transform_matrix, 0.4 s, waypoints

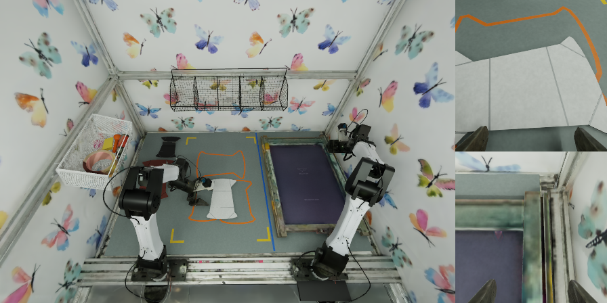R 560 -531 87, 67 1 -74, 1 -100 -1, 67. L 291 137 41, -13 -77 -63, -99 15 2, 80. Camera -112 48 870, 63 0 -78, -1 -100 0
right matrix: 0.743 0.013 0.669 0.560 0.006 -1.000 0.013 -0.531 0.670 -0.005 -0.743 0.087; gripper: 0.067
left matrix: -0.081 -0.989 -0.125 0.291 -0.622 0.148 -0.769 0.137 0.779 0.016 -0.627 0.041; gripper: 0.080

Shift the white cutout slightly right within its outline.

right matrix: 0.744 0.012 0.669 0.560 0.007 -1.000 0.011 -0.531 0.669 -0.004 -0.744 0.087
left matrix: -0.058 -0.995 -0.080 0.311 -0.632 0.098 -0.769 0.141 0.773 0.006 -0.634 0.055; gripper: 0.082
